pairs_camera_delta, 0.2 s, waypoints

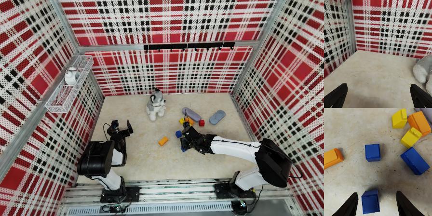R 151 201 870, -18 11 98, 95 -24 20, 55. L -263 97 885, -20 -72 67, 98 -20 7, 95. Camera 881, -2 -65 -76

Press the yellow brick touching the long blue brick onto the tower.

R: position x=+14 y=-13 z=+14 rotation rx=-8.8 ry=+6.8 rz=+6.2 grip=+1
